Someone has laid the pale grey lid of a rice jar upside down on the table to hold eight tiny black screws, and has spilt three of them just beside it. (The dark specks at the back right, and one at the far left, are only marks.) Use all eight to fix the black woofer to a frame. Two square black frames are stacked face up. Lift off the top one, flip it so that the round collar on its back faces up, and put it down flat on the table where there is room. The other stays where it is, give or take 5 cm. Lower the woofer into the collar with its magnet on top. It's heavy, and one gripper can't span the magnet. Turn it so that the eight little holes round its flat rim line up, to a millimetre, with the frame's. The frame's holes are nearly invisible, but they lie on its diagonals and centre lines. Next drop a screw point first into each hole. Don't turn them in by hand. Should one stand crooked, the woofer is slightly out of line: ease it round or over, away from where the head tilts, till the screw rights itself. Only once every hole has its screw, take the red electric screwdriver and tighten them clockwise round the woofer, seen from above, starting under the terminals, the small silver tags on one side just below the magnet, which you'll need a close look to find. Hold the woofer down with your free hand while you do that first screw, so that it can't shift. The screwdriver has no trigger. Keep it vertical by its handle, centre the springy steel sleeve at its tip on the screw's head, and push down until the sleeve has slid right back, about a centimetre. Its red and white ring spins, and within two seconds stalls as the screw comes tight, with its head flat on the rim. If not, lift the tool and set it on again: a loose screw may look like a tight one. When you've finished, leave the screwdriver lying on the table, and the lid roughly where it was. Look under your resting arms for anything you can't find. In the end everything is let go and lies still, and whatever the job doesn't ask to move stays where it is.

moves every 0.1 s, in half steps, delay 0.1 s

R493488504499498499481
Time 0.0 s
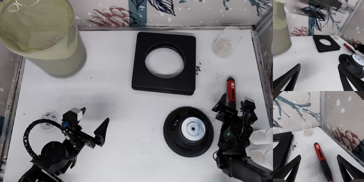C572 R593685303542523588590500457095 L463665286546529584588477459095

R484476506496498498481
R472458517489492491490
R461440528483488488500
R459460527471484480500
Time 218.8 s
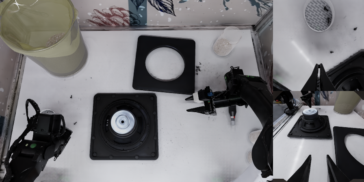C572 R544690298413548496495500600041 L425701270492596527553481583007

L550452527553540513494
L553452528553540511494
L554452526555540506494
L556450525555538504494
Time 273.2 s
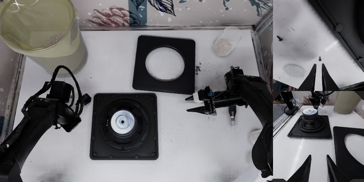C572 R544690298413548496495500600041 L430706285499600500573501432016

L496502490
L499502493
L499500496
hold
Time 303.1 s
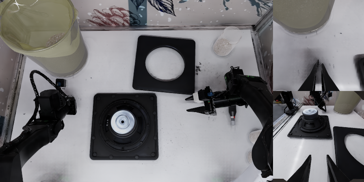C572 R544690298413548496495500600041 L423710313502576565600500497013

L497516503
L497516503
L497516503
L499512501
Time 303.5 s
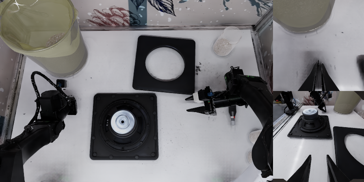C572 R544690298413548496495500600041 L423712314502576565600501497013

L499508501
L499508499
L499508499
L499508499
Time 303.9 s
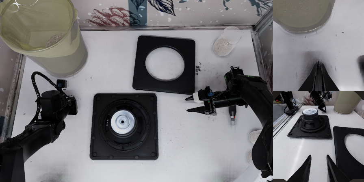C572 R544690298413548496495500600041 L423713314502575566600501497013

L499508499
L497508497
L499508496
L499508496
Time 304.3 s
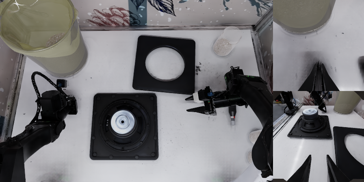C572 R544690298413548496495500600041 L423713315502575566600501497013

L497508494
L497506494494498500487
L497504494494498500487
L500504494494500500494
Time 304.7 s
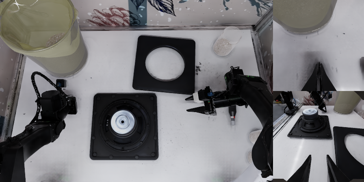C572 R544690298413548496495500600041 L423712315500575566600501498007

L502504493494500500494
L503504494496500498494
L503504494
L503504494
L503504494
L502504493
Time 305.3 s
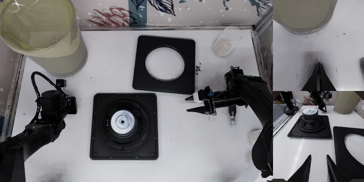C572 R544690298413548496495500600041 L423713315500575566600501499007

L502504493
L499494487
L497484479
L491472476496494501494
L484462480499488501494
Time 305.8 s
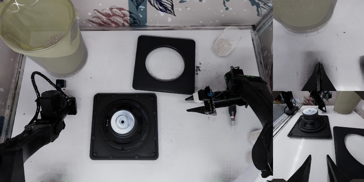C572 R544690298413548496495500600041 L423713312500578563600501499007

L481460482504474502494
L479462484510462502494
L481468479513452502494
L487472477513448502494
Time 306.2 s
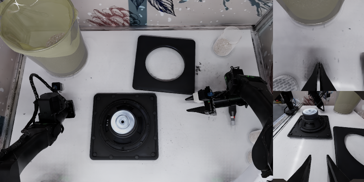C572 R544690298413548496495500600041 L420711306491580559599501513007

L485470478514444503494
L482468478517442504494
L481468477517440504494
L481470474517438504494
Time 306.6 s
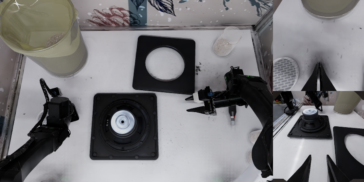C572 R544690298413548496495500600041 L420711301476580555593504537007

L481470474517438504494
L481468474517438504494
L481464479518438505494
L484460482518438505494
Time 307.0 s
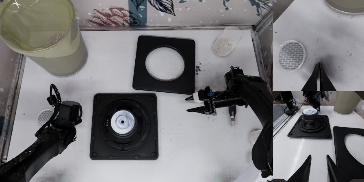C572 R544690298413548496495500600041 L419711294462580546582506557007

L485464481518438505494
L485472475514438506494
L484480468511440506494
L486480467510440507494
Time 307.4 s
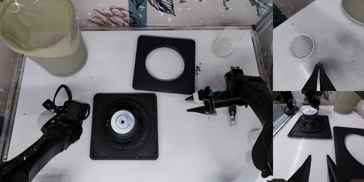C572 R544690298413548496495500600041 L418708290448578535560505580007

L487478468510440507494
L488478470510442507494
L491482476510444507494
L492484477508446509494
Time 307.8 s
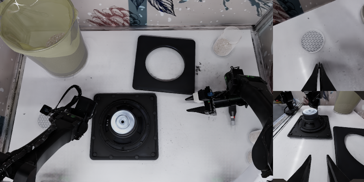C572 R544690298413548496495500600041 L418707286439577520535504594007

L495492488508458509494
L497498497507470507494
L497504500505482506494
L497506506505490506494
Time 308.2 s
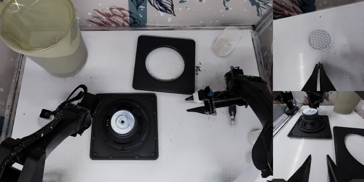C572 R544690298413548496495500600041 L418709284436576509518503598007

L498504507505496506494
L500506508504500504494
L500506511506502503494
L500506508507502505494
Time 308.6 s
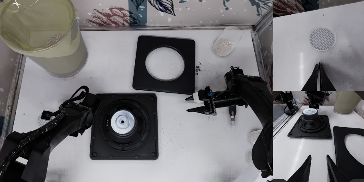C572 R544690298413548496495500600041 L418711284435575506515504599007

L498508507506502503494
L497506503506502503494
L497502503504502504494
L497498503504502504494
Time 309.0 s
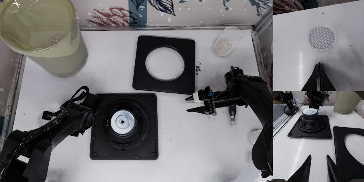C572 R544690298413548496495500600041 L418712284435575507514503599007

L497496506504502504494
L497496506504502504494
L497496506504502504494
L498496504504502504494
L497496503
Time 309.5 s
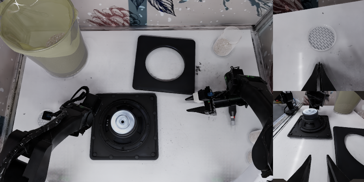C572 R544690298413548496495500600041 L418712284434575508514502599007

hold
hold
L500498500500502500514
L500500500500500500511
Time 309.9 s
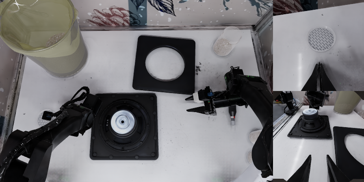C572 R544690298413548496495500600041 L417712285433574509515502599008

L500500500500500500509
L501498501
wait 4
L501488501
L501476501
L501466501500500497500
